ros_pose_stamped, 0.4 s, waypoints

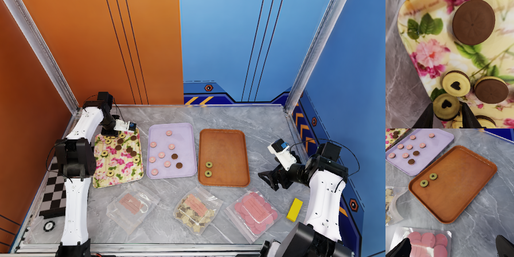R 271 -331 192, 57 51 -64, 66 -76 -1, 93. L 564 313 34, 27 -1 -96, -96 7 -27, 33. Camera -128 -62 881, 64 0 -77, 0 -100 -1
right_pose: {position: {x: 0.2711, y: -0.3313, z: 0.1918}, orientation: {x: -0.850, y: -0.315, z: -0.394, w: 0.151}}
right_gripper: {position: 0.0931}
left_pose: {position: {x: 0.5637, y: 0.3130, z: 0.0339}, orientation: {x: -0.675, y: 0.725, z: -0.097, w: 0.097}}
left_gripper: {position: 0.0327}

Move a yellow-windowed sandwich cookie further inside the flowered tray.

right_pose: {position: {x: 0.2712, y: -0.3312, z: 0.1917}, orientation: {x: -0.850, y: -0.316, z: -0.395, w: 0.151}}
right_gripper: {position: 0.0933}
left_pose: {position: {x: 0.5647, y: 0.3124, z: 0.0304}, orientation: {x: -0.675, y: 0.725, z: -0.097, w: 0.100}}
left_gripper: {position: 0.0265}
